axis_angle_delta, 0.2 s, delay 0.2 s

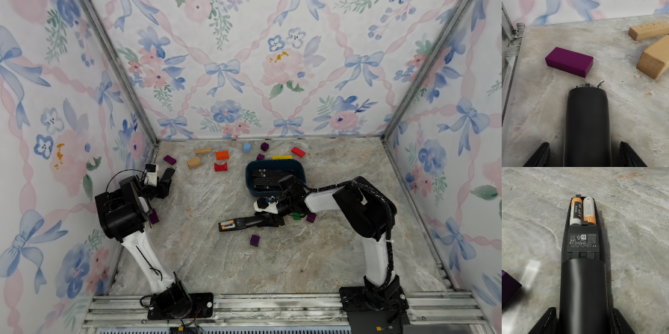R 284 44 18, -12 86 -50, 99 14 0, 39. L 489 454 17, 88 -22 -42, -24 -97 -1, 57. Camera -118 68 882, 61 0 -80, -3 -100 -2

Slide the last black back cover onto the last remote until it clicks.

right rotation: -0.03 -0.91 -0.41 0.1; gripper: 0.0
left rotation: -0.55 0.77 -0.33 0.1; gripper: 0.0
